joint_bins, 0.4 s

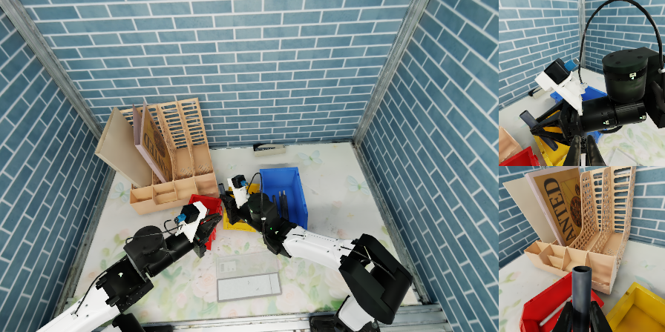R joints 43 93 51 30 0 12, 360 31 202, 71 66 -23, 63 -75 -21, 14. L joints -45 53 40 5 5 2, 236 43 295, 63 -76 -15, -77 -63 -2, 3. Camera -61 -36 888, 62 -2 -79, -6 -100 -2

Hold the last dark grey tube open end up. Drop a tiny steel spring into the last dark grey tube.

130 113 93 176 118 116 0 135 139 130 144 134 124 1
